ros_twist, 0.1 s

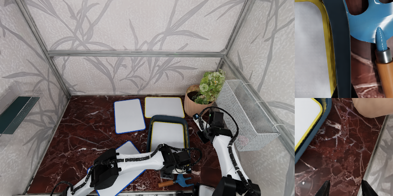R 300 -384 151, 51 -15 -85, 38 -84 38, 44. L 137 -165 47, 15 -12 -98, -98 14 -17, 7. Camera -121 -34 888, 69 -3 -73, -2 -100 2

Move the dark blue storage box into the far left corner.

right_twist: {linear: {x: 0.000, y: 0.000, z: 0.000}, angular: {x: 0.00, y: 0.00, z: 0.00}}
right_gripper: {position: 0.044}
left_twist: {linear: {x: 0.000, y: -0.009, z: 0.060}, angular: {x: -0.04, y: -0.21, z: 0.02}}
left_gripper: {position: 0.000}
